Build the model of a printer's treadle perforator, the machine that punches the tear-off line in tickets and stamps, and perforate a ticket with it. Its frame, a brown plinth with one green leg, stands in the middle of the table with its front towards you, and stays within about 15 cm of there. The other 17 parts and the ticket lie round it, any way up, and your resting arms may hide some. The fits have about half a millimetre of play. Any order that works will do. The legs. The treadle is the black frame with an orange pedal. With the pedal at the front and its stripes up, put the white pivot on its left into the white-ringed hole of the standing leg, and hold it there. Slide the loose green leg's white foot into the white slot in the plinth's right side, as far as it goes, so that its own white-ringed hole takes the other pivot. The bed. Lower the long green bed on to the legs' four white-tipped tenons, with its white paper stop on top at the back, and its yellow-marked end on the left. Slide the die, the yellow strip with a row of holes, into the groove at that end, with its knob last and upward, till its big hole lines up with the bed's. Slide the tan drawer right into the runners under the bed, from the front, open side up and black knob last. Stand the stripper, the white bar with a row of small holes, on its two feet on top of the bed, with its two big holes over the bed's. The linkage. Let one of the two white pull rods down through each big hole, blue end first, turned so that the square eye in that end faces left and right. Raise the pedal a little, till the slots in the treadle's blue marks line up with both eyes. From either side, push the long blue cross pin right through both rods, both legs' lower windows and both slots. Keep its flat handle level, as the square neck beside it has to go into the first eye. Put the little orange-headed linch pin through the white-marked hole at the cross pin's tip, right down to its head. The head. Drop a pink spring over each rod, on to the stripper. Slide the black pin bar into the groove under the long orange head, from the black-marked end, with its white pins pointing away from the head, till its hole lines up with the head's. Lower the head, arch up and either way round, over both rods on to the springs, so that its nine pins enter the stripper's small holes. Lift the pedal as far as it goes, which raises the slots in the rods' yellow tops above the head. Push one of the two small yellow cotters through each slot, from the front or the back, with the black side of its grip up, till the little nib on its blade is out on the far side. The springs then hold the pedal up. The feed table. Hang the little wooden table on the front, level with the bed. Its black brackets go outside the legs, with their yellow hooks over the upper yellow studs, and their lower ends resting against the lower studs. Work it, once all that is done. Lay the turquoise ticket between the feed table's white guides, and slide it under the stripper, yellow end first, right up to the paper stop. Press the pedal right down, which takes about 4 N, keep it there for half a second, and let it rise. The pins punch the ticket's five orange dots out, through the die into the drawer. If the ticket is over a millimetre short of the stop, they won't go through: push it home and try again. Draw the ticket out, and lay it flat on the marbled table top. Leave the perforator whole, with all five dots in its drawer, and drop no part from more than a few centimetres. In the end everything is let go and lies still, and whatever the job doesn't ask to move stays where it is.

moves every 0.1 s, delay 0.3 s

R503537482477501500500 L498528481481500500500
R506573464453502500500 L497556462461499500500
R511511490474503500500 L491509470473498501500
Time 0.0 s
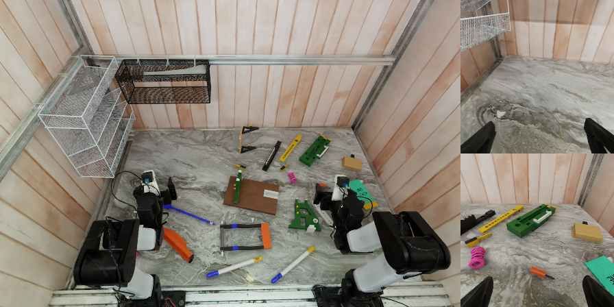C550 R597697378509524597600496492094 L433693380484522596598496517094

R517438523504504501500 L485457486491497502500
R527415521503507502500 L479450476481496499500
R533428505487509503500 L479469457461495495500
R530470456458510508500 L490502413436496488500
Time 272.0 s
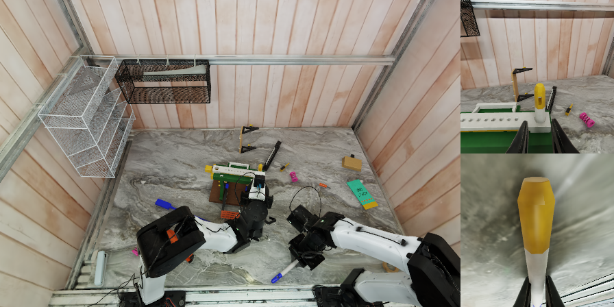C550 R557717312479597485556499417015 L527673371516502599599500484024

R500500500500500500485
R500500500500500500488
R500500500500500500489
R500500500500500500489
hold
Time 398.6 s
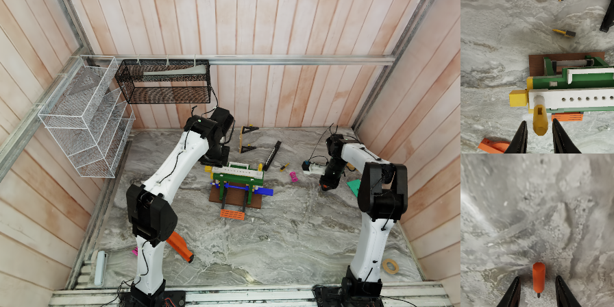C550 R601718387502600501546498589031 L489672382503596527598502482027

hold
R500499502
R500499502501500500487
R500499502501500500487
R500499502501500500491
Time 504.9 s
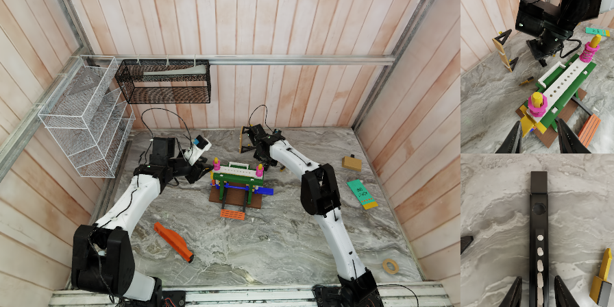C550 R546713422526585546588499452029 L485668381570552549558499419038

hold
hold
R500499500500500500489
R500499500500500500489
R500499500500500500493
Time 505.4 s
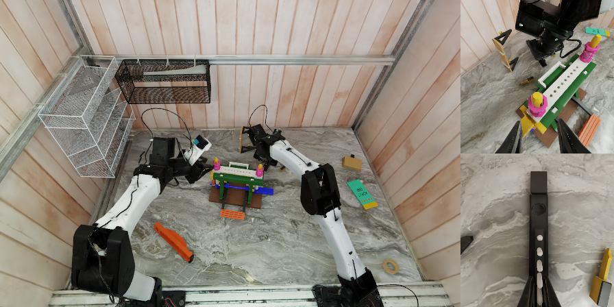C550 R546713422526585546588499452011 L485668381570552549558499419038

R500499500500500500493
R500499500500500500493
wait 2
R500490500
R500480499
R500473500
R500469500
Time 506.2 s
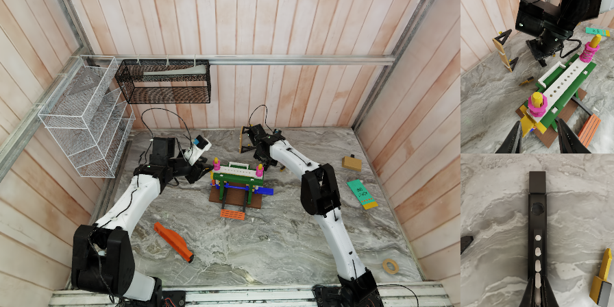C550 R546713422526585546588499452008 L485668381570552549558499419038

R501479499
R501490498
R502499497
hold
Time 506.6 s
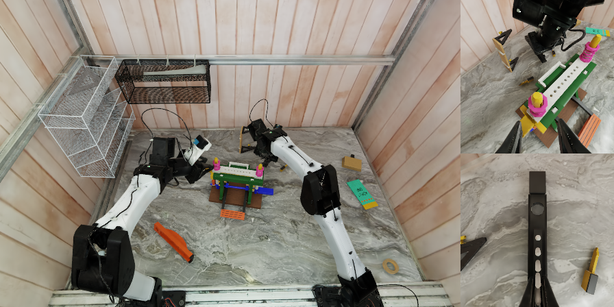C550 R546706422525585547588501452008 L485668381570552549558499419038

R500497500
R499496501
R499496502
R499496502
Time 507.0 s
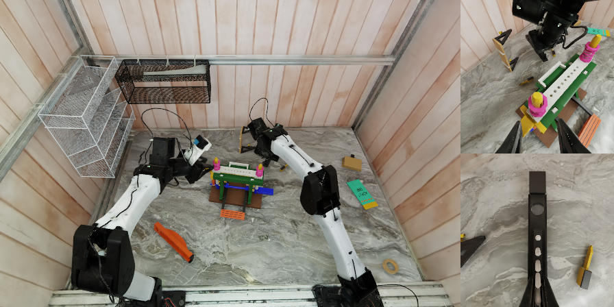C550 R546705421526586545588499452008 L485668381570552549558499419038

R499496502
hold
hold
hold
hold
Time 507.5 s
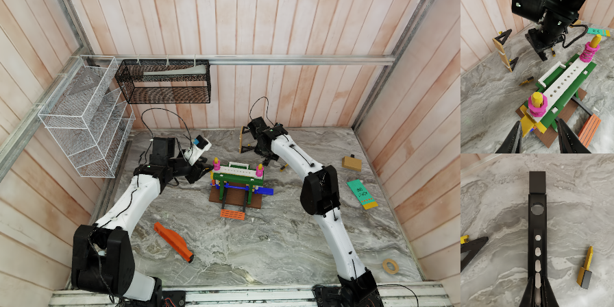C550 R546704422525585546588500452008 L485668381570552549558499419038

R499488501502497498493
R497476503504493497493
R496454505507489496493
R497433507511486496493
R498409505515485498493
R500390502519484499493
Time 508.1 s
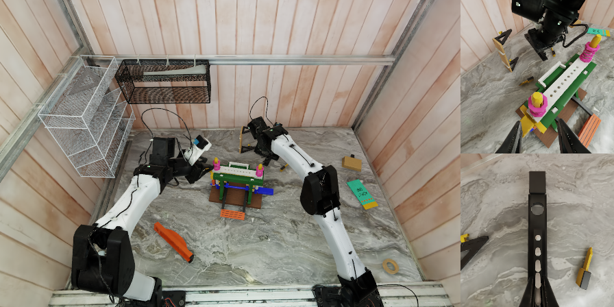C550 R546704422525585546589498455008 L485668381570552549558499419038

R503383495520484500493 L500501499498498499500
R505388490519484500493 L499502498496497498500
R504401481517481501493 L496509488480491494500
R502412476514478502493 L493513478466485489500
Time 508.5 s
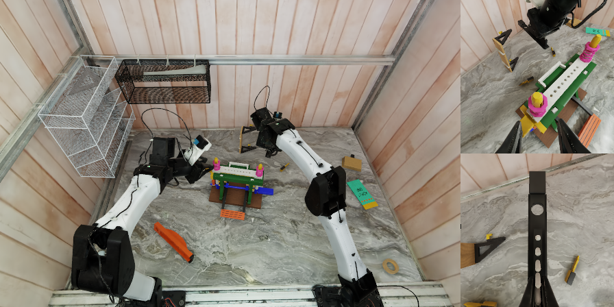C550 R546685423520580556595499468008 L485669381570552549558499419038

R493416466515470506493 L492511470456481486500
R485410463518464511493 L490504466452478484500
R485408453524461512493 L490492467452477483500
R485404449531459514493 L492482466453477483500
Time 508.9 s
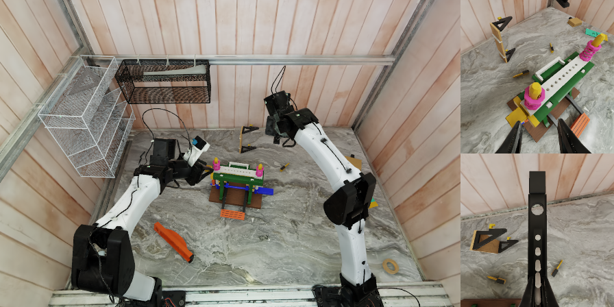C550 R547658416509573568599502486008 L484672378569557545564482426038

R487429439531460512493 L496476465453477482500
R488448434531461510493 L500475463453477482500
R485477436531462506493 L503475462452477482500
R481494440531463504493 L504475461451476483500
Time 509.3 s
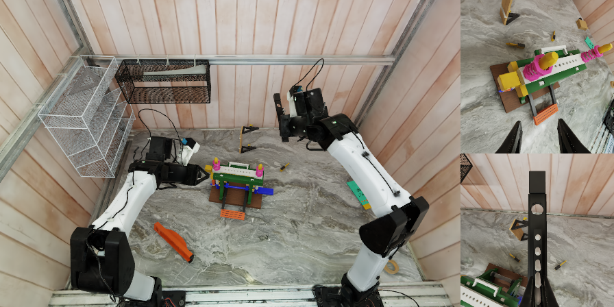C550 R547638399478562575598510520008 L480672371567566534574447459038

R478509451533466501493 L507473464451476484505
R477516458534469499493 L510473467451476484505
R476520464533472499493 L514475474452476484500
R475521467531474499493 L517477479453475485500
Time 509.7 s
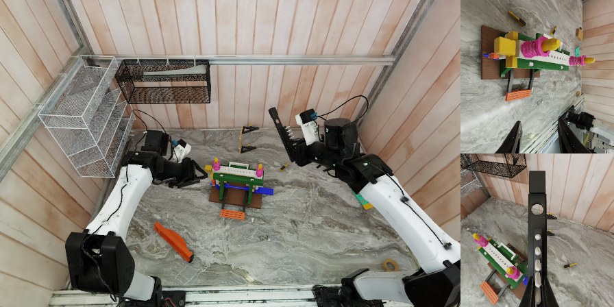C550 R547641377452548573586507551008 L480665364569568524570428501039

R472511470533474500493 L521480480451474486500
R468503471535473501493 L524481478450474487500
R467500470533474502493 L529486477453478490505
R468502469529475503493 L532491477456482493505
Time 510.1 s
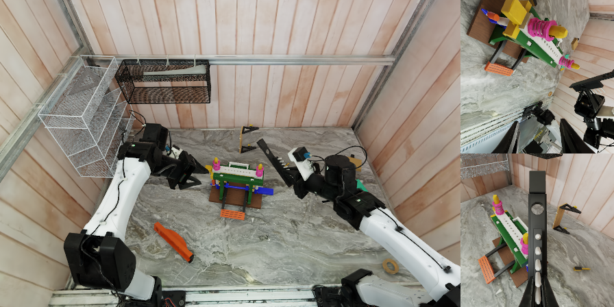C550 R544661365438541567571492570008 L483658360573567516555430545042

R472505470523478502493 L533498479466489495500
R476510472517481501493 L531502482475494497500
R480508477515483500493 L526503486484497497500
R482505480514485500493 L522504491490499498500
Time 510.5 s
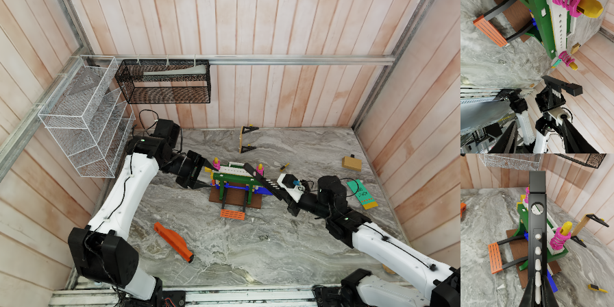C550 R536672357426533558553476582008 L491655356575566506538449577047

R487496486513489502493 L514505494492499498500
R490489490511491504493 L507504495493499499500
R493486492509494505493 L502504496494499499500
R494487493507494505493 L501504495494500500500
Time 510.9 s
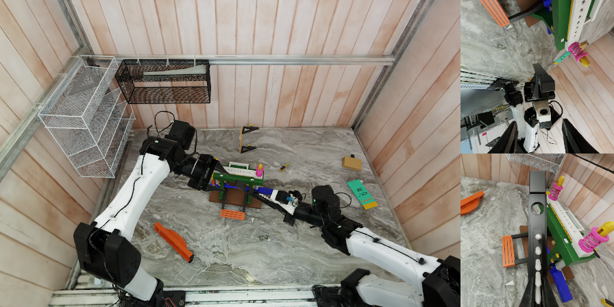C550 R532680351420533550540467586008 L499655353576565500536458583047

R494489493506495505493 L501504494494500500500
R494490493506495505493 L501504494494501500500
R495490494505496504493 L501503494494501500500
R496490496504497504493 L501502494495501500500
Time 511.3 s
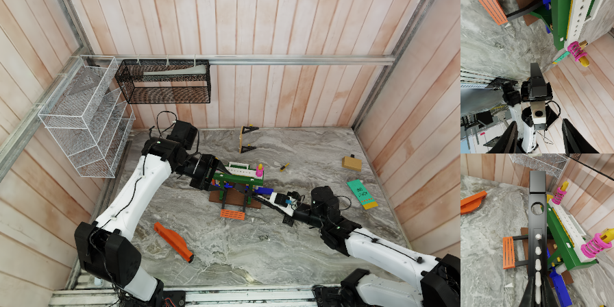C550 R531679350419531549538464585008 L500655354576565501535458584047

R498492498503498503493 L501499494497501499500
R499494499 L501497495
R500497500 L501497497
L501497498
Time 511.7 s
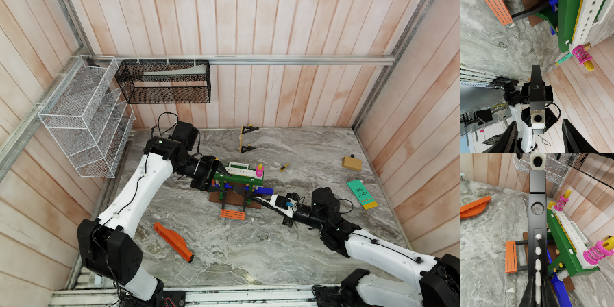C550 R530678349416527547536462585008 L500657353576565498535462586047

L500497499
L500498500
L500498500
L500498500
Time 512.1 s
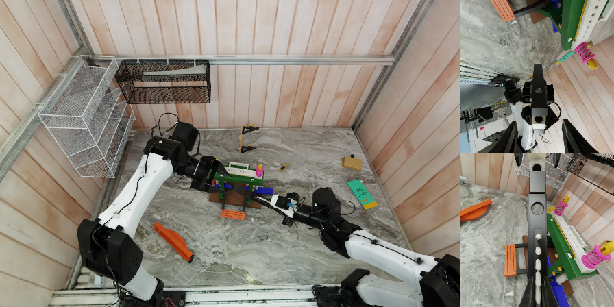C550 R529676349415525547535461585008 L501657352576565496535463586047

L500498500
L500498500
hold
hold
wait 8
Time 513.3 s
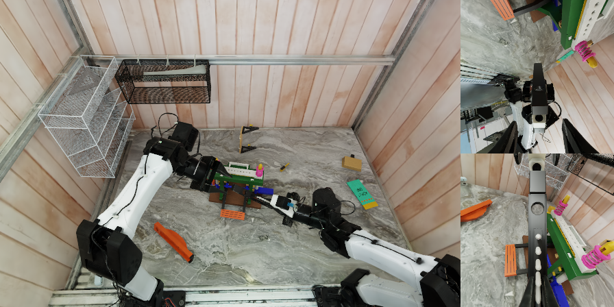C550 R529676349415525547536461585008 L501656352576564497535463586047

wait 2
L507504504501498500500
L513508505502497500500
L515510506502497500500
L512512507501497501500
L508511509502497502500
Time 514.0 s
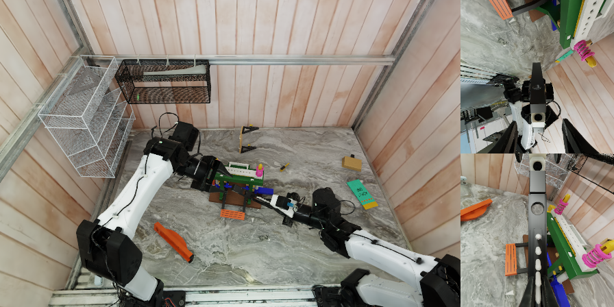C550 R530677349416526547536462585008 L502656352577564497535462585047

L505512507501497502500
L504513504500498503500
L503513502499498503500
L502513500499499503500
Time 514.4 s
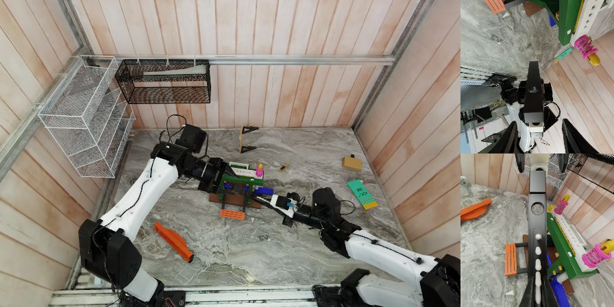C550 R530677349416526547536462585008 L507658352578563498534460585047

L502514499499499503500
L500512500499499503500
L499509502500499503500
L498507503501499503500
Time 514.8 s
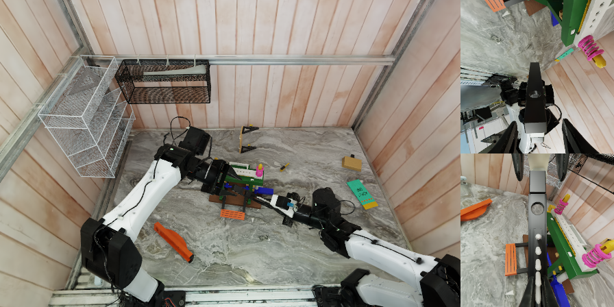C550 R530677349416526547536462585008 L508660351578563497535461586047

L498507503501499503500
L497507503501499503500
L497507503500498503500
L498506503
L498505502
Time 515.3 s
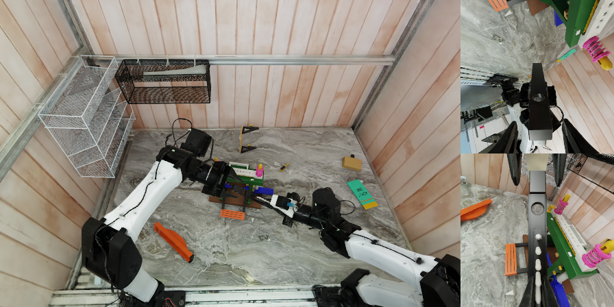C550 R530677349416526547536462585008 L509661351577563496535462586047

L499503502
L500502501
hold
hold
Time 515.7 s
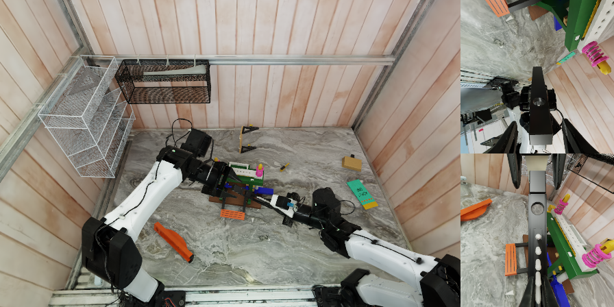C550 R530677349416526547536462585008 L508662351576565498535462586047

L500501500500500500475
L500501500500501500475
L500501500500501500487
hold
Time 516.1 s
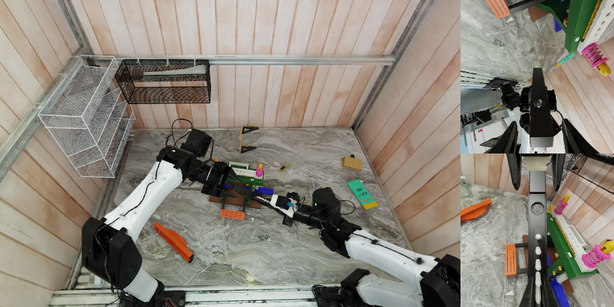C550 R530677349416526547536461585008 L508662352576565498535463586041

hold
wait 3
L500500500500500500478
L500500500500500500478
L500500500499500500481
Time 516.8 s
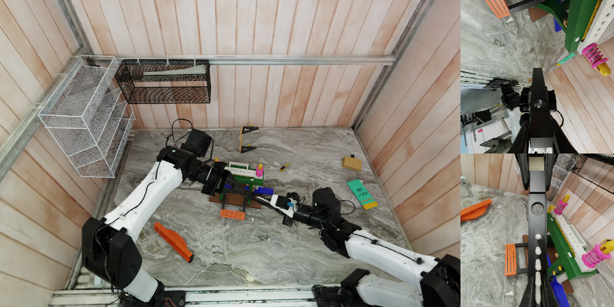C550 R530677349416526547536461585008 L508662352576565498535463586023

L500500500499500500481
L500500499499500500481
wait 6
R500500500500500500515
R500500500501500500515
R500500500500500500512
L501497501
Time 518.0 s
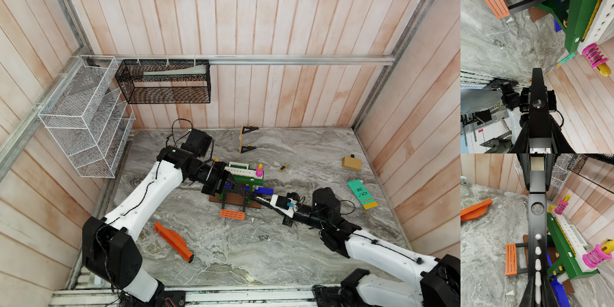C550 R529677349416526547535462585008 L508663352576565498535463586020

R501502499 L501497501
L501497501
R500502499 L501497502
R500502498 L501497502
R507500495 L501497501
R513498493 L501497501
R516499490 L501497501
R513506491
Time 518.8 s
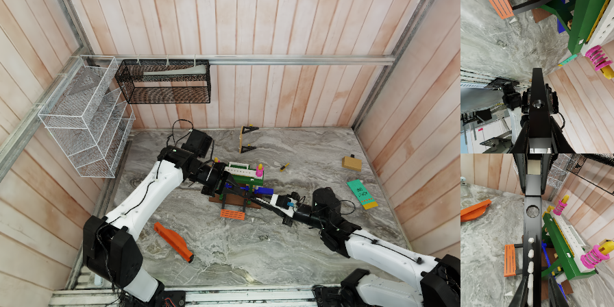C550 R530676349416525547536461585021 L508663351575566496535465587020

R511513491497499497500
R510517492496500496500 L499500498
R511517491495500496500 L499500498
R510516491495499496500 L499500498
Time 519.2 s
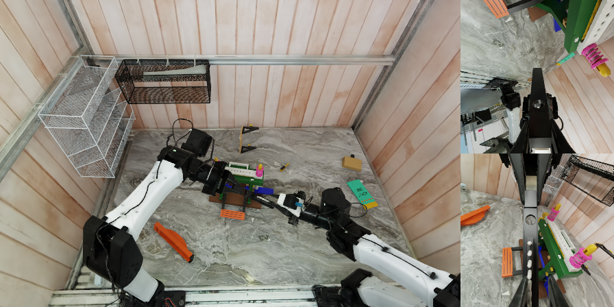C550 R533671348415521548537459583021 L509663352576565498535463586020

R510516491495499496500
R510518491495499496500
R507519491495498496500
R504521492494498496500
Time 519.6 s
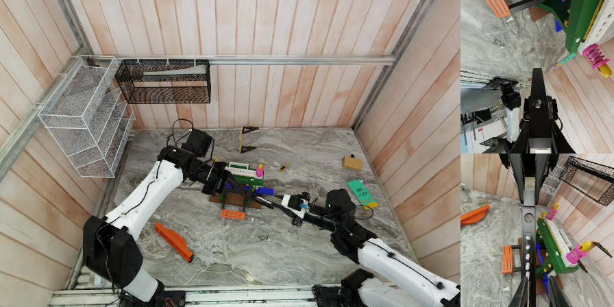C550 R536669346416521549538459583021 L508663352576565497535464586020

R501521493494498496500
R501521494494498496500
R501520494494498497500
R501519494495498497500
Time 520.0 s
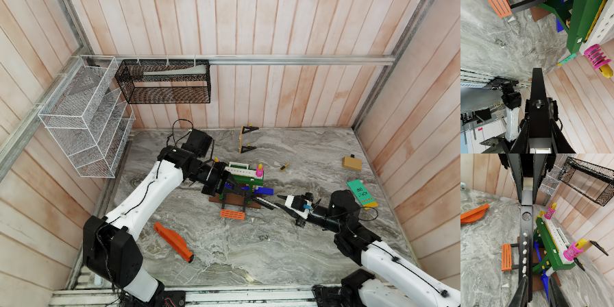C550 R538669346416521550538458582021 L508663351576565497535464587020

R501516495495499497500
R500511497497499498500
R500505499
R500503500
